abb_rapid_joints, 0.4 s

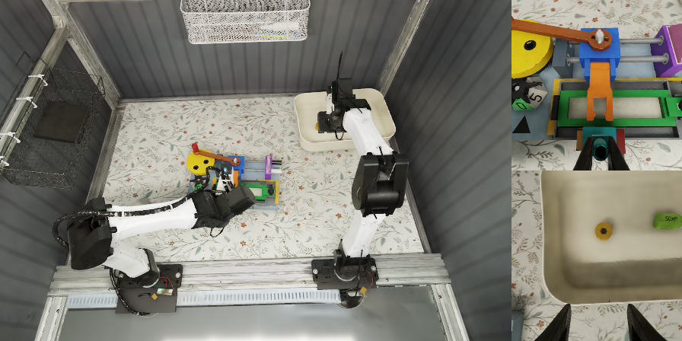R joints 1 104 89 -45 0 0, 457 -296 154, 49 1 -87, 1 -100 -1, 52. L joints -67 85 54 -34 -39 -52, 226 46 121, 71 -6 -71, -10 -99 -1, 11. Camera -182 -48 959, 50 1 -86, -3 -100 -3
T_ROB_R: MoveAbsJ [0.8,104.3,89.0,-45.1,0.1,0.3], vmax, fine, tool0;
T_ROB_R: g_MoveTo 52.2;
T_ROB_L: MoveAbsJ [-66.8,84.7,54.4,-34.0,-39.0,-51.6], vmax, fine, tool0;
T_ROB_L: g_MoveTo 11.3;

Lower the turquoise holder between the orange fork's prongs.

T_ROB_R: MoveAbsJ [0.8,104.3,89.0,-44.9,0.1,0.3], vmax, fine, tool0;
T_ROB_R: g_MoveTo 52.8;
T_ROB_L: MoveAbsJ [-66.1,84.7,54.1,-32.7,-38.1,-51.8], vmax, fine, tool0;
T_ROB_L: g_MoveTo 0.0;
